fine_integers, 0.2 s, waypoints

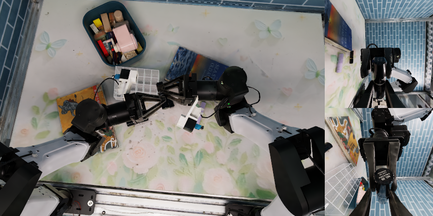R 337 21 172, -8 100 0, 1 1 100, 30. L 304 21 176, 36 -93 1, -1 0 100, 20. Camera 152 5 750, 23 2 -97, 9 -100 0
33696,2137,17224,714,-21832,-21719,2974,30439,2127,17630,15471,2844,2984,1953

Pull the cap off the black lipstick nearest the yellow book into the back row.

33814,2167,17839,873,-21814,-21926,2491,30439,2127,17642,15462,2835,2993,1333
